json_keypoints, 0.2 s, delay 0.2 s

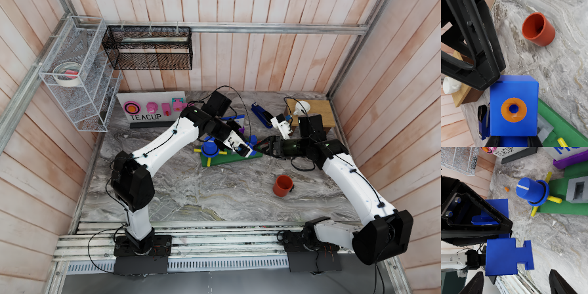R 260 -115 241, 29 80 -52, 28 -59 -76, 63. L 292 -56 231, 2 -72 -69, -54 57 -61, 22. Camera -180 50 950, 54 -3 -84, -3 -100 2
{"right": {"points": [225.6, -211.8, 303.5, 248.7, -90.8, 272.5, 271.8, -140.0, 209.4]}, "left": {"points": [290.0, 30.3, 314.5, 281.0, -44.3, 218.6, 303.8, -68.3, 244.3]}}

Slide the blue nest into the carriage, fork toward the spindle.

{"right": {"points": [219.9, -222.7, 318.5, 242.4, -101.3, 288.2, 267.7, -151.1, 224.9]}, "left": {"points": [231.7, 85.5, 288.8, 230.6, 17.0, 189.8, 247.8, 9.7, 196.6]}}
